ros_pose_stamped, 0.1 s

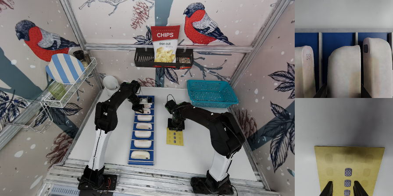R 300 -139 49, 4 0 -100, -9 -100 -1, 27. L 447 83 75, -4 -42 -91, -100 3 4, 38. Camera -102 9 802, 68 4 -73, 3 -100 -3
right_pose: {position: {x: 0.3003, y: -0.1393, z: 0.0488}, orientation: {x: -0.999, y: 0.045, z: -0.018, w: 0.003}}
right_gripper: {position: 0.0268}
left_pose: {position: {x: 0.4473, y: 0.0835, z: 0.0748}, orientation: {x: 0.684, y: -0.697, z: 0.135, w: 0.165}}
left_gripper: {position: 0.0382}

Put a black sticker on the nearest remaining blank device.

right_pose: {position: {x: 0.2889, y: -0.1458, z: 0.0392}, orientation: {x: -0.999, y: 0.053, z: 0.006, w: -0.002}}
right_gripper: {position: 0.0259}
left_pose: {position: {x: 0.4528, y: 0.0822, z: 0.0560}, orientation: {x: 0.683, y: -0.698, z: 0.142, w: 0.160}}
left_gripper: {position: 0.0264}
